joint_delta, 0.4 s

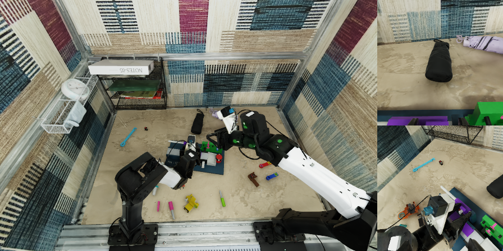R joints 37 73 71 -27 -14 14, 297 -32 303, 53 70 -48, 63 -70 -33, 52. L joints -46 108 39 53 -33 -9, 385 45 99, 95 -19 -26, -20 -98 0, 34. Camera -109 69 863, 63 0 -78, -2 -100 -1

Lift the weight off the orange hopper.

R500500500500500500501 L477377460402487504500
